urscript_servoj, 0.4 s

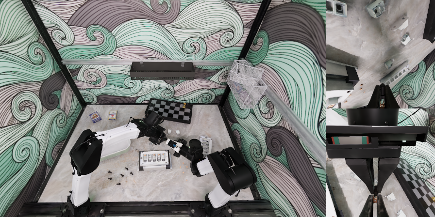R joints 19 93 17 61 -28 -37, 321 -108 119, 65 73 -21, 71 -50 50, 6. L joints -43 118 91 -31 13 -98, 346 -82 110, 23 -53 -81, 70 -49 52, 7. Camera -123 -65 854, 69 -1 -72, 0 -100 1
servoj([0.3310, 1.6220, 0.3017, 1.0732, -0.4932, -0.6489]) # right
rq_move(238) # right
servoj([-0.7529, 2.0545, 1.5932, -0.5363, 0.2282, -1.7124]) # left
rq_move(235) # left

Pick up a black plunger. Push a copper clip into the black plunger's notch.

servoj([0.3410, 1.6759, 0.3250, 1.1012, -0.4786, -0.6474]) # right
rq_move(255) # right
servoj([-0.7528, 2.0545, 1.5923, -0.5364, 0.2282, -1.7124]) # left
rq_move(255) # left
